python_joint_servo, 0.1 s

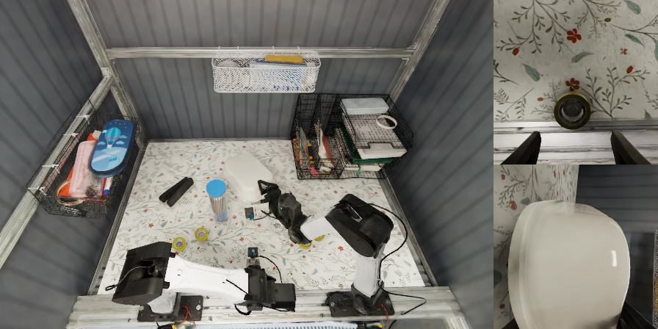R joints 41 111 41 60 12 -88, 386 -5 99, 85 48 -20, 18 9 98, 65. L joints -91 91 57 -55 -21 -91, 48 37 56, 34 -2 -94, -2 -100 2, 69. Camera -133 62 889, 63 -1 -77, -2 -100 0
right.servo_j([0.721, 1.939, 0.708, 1.042, 0.214, -1.539])
right.gripper.move(0.065)
left.servo_j([-1.597, 1.597, 0.996, -0.965, -0.360, -1.586])
left.gripper.move(0.069)

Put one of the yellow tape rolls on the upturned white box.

right.servo_j([0.725, 1.945, 0.710, 1.052, 0.226, -1.545])
right.gripper.move(0.023)
left.servo_j([-1.599, 1.592, 1.002, -1.002, -0.368, -1.582])
left.gripper.move(0.070)
